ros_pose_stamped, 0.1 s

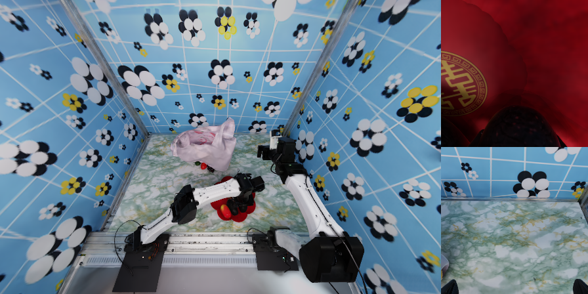R 396 -304 254, 86 1 -50, 1 -100 0, 92. L 171 -174 34, -8 -11 -99, 7 -99 11, 51. Camera -47 -53 799, 64 0 -77, 0 -100 0
right_pose: {position: {x: 0.3964, y: -0.3040, z: 0.2541}, orientation: {x: -0.867, y: -0.004, z: -0.499, w: 0.002}}
right_gripper: {position: 0.0922}
left_pose: {position: {x: 0.1709, y: -0.1737, z: 0.0341}, orientation: {x: 0.997, y: 0.033, z: -0.040, w: 0.056}}
left_gripper: {position: 0.0511}

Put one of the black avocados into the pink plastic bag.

right_pose: {position: {x: 0.3962, y: -0.3042, z: 0.2541}, orientation: {x: -0.867, y: -0.004, z: -0.499, w: 0.002}}
left_pose: {position: {x: 0.1729, y: -0.1742, z: 0.0947}, orientation: {x: 0.993, y: 0.030, z: -0.024, w: 0.108}}
left_gripper: {position: 0.0114}
